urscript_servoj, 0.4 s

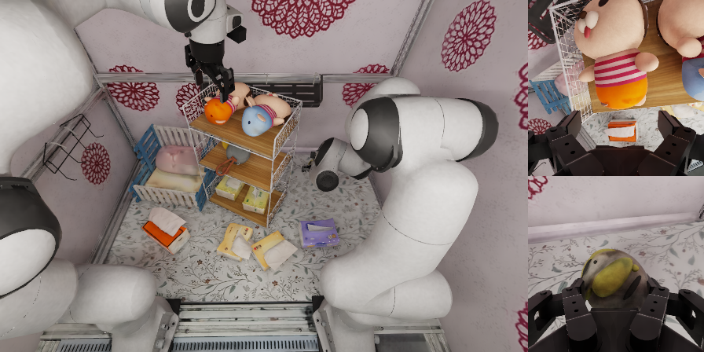R joints -6 16 7 -136 -156 157 118, 563 -301 100, 75 -13 -65, -18 -98 0, 57. L joints -2 -15 -25 -99 4 93 -32, 446 80 543, 19 11 -97, -62 -76 -21, 85. Camera -140 -48 878, 65 -2 -76, -2 -100 1
servoj([-0.1130, 0.2877, 0.1257, -2.3682, -2.7274, 2.7354, 2.0680]) # right
rq_move(85) # right
servoj([-0.0400, -0.2629, -0.4367, -1.7321, 0.0775, 1.6155, -0.5586]) # left
rq_move(0) # left

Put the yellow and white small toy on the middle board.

servoj([-0.1044, 0.2720, 0.1236, -2.3880, -2.7069, 2.7216, 2.0555]) # right
rq_move(204) # right
